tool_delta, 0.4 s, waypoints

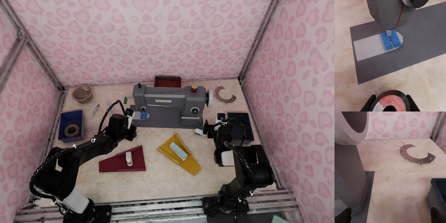R 250 906 538, 3 33 94, 100 -2 -2, 92. L -186 918 513, 28 69 67, 93 -1 -38, 35. Camera 998, 0 83 56, 100 0 0

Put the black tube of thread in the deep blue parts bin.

R500500500 L529497465503506497465
